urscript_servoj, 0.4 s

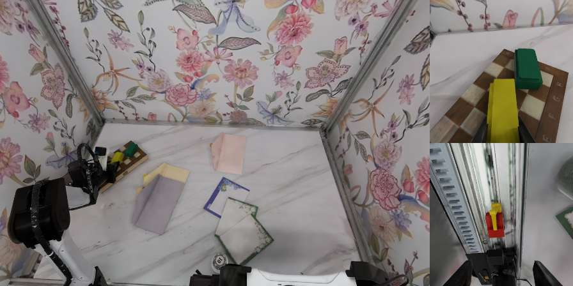R joints 86 81 58 -76 0 3, 10 -112 96, -1 -15 -99, 99 -10 0, 64. L joints 21 114 47 37 27 13, 467 404 51, 89 -14 -44, -15 -99 1, 27. Camera -41 -37 861, 62 2 -78, 5 -100 1
servoj([1.5081, 1.4090, 1.0152, -1.3197, 0.0078, 0.0464]) # right
rq_move(81) # right
servoj([0.3673, 1.9834, 0.8250, 0.6443, 0.4752, 0.2311]) # left
rq_move(183) # left

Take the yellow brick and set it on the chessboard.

servoj([1.5416, 1.3908, 0.9553, -1.2496, 0.0080, -0.0158]) # right
rq_move(213) # left
